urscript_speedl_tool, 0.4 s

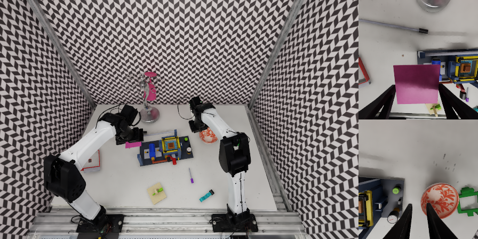R 102 771 555, 0 96 27, 96 -8 28, 29. L -247 726 457, 1 96 27, 99 -5 14, 82. Camera 880, -1 77 63, 100 1 0

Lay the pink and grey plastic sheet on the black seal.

speedl(in_tool([-0.016, 0.114, 0.003, -0.02, 0.01, -0.13]), a=5) # right
rq_move(173) # right
speedl(in_tool([0.024, 0.107, 0.003, 0.00, -0.01, 0.00]), a=5) # left
rq_move(44) # left
